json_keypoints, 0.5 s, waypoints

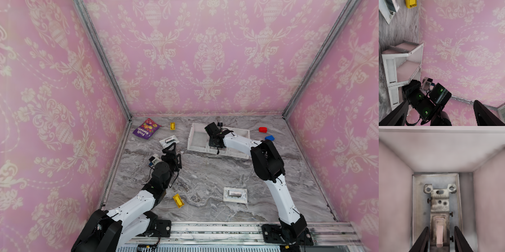R 480 -35 32, 54 -10 -83, -15 -99 2, 30. L 309 196 196, 97 -22 -11, 16 20 97, 80. Camera -134 88 897, 65 5 -76, 5 -100 -3
{"right": {"points": [415.4, -23.5, 132.3, 484.1, -10.3, 31.6, 476.8, -59.8, 32.6]}, "left": {"points": [193.0, 222.2, 209.3, 317.2, 206.1, 244.1, 301.2, 185.6, 147.2]}}

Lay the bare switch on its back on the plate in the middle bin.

{"right": {"points": [334.4, -25.7, 210.7, 400.2, -6.2, 109.1, 397.8, -56.5, 110.4]}, "left": {"points": [193.0, 222.3, 209.3, 317.2, 206.1, 243.9, 301.2, 185.7, 147.4]}}
